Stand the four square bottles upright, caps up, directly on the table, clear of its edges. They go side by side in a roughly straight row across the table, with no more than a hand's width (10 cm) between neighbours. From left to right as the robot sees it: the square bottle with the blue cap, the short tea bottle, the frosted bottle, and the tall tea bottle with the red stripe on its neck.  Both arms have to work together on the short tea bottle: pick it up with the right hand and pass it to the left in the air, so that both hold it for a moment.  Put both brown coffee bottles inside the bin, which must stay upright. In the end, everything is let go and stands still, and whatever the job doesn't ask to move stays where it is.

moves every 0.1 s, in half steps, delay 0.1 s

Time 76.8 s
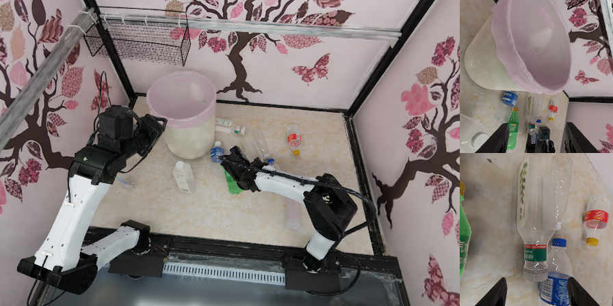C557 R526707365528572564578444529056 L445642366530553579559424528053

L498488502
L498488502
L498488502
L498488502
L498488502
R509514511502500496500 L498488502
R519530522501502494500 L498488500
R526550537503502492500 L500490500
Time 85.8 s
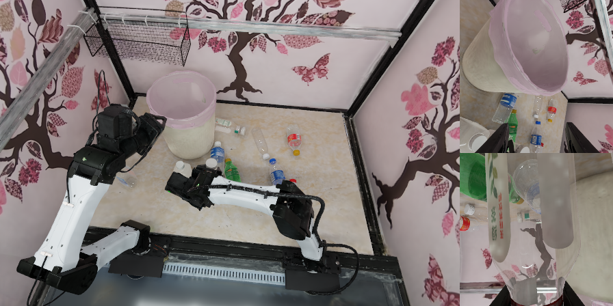C557 R483688356518551584404490526038 L445641366530551581559424527053

R502488500507498493490
R504488498507500493490
R506488497507500493490
R506488497507500493490
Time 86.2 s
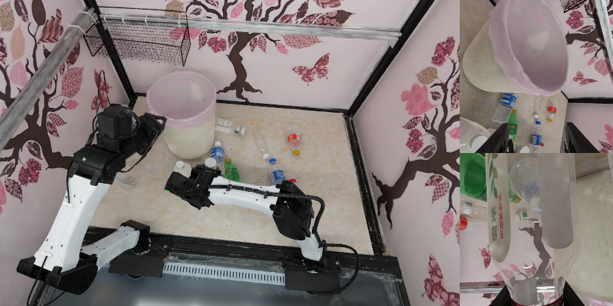C557 R482688357517550585404490525038 L445641366530551581559424527053

R506488497507500493490
R506488497507500493490
R506490497507500493490
R506490497505500493490
R504492498506500495490
R506492499504500496490
R506492499504500496490
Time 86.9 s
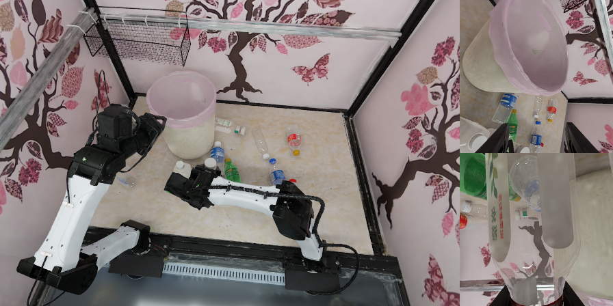C557 R482688356517549585404491525038 L445641366530551581559424527053

R504506500503500494490
R504518498501500494490
R504530498501500492490
R502538498501500492490
R500532498
R500524500
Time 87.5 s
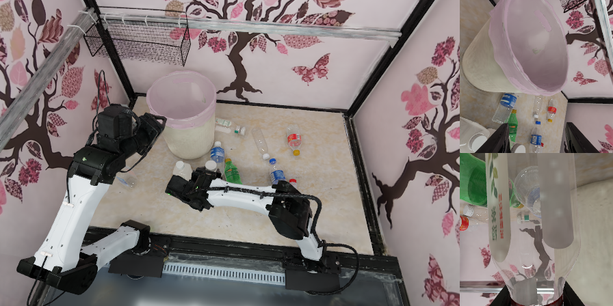C557 R483692356519549585403494525038 L445641366530551581559424527053

R500520498502500498526
R502520498500500498526
R502518496498500498523
R502512498
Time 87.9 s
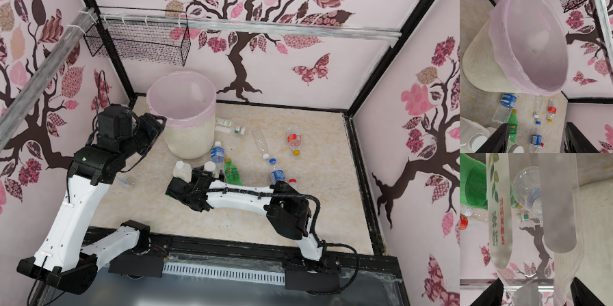C557 R483694356519547586403494525063 L445641366530551581559424527053

R500506498
R502506498
R498502480496500500500
R494496462494500501500
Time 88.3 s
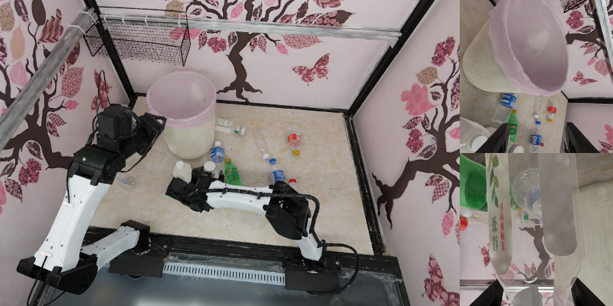C557 R483694356519547586403493525063 L445641366530551581559424527053

R489490437492500501500
R485480419492500503500
R490458427490506517500
R500442442485512528500
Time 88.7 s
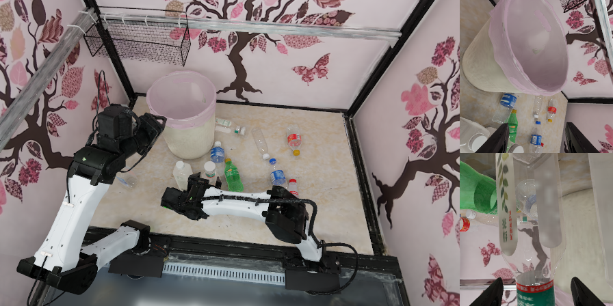C557 R479692346516549586403491523063 L445641366530551581559424527053

R518424478479520543500
R528410501474526553500
R550412531471534562500
R560414552469538566500
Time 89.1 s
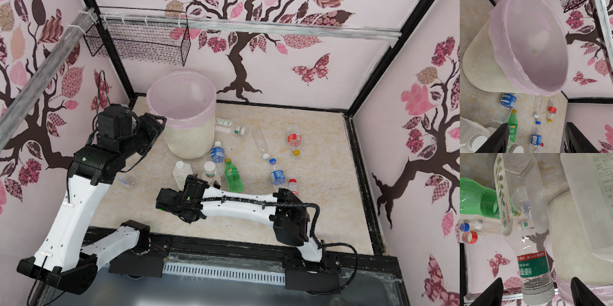C557 R479683345513560579410474534063 L445641366530551581559424527053

R568440569467542566500
R563462576465540564500
R551482583465540566500
R542490588468538570500
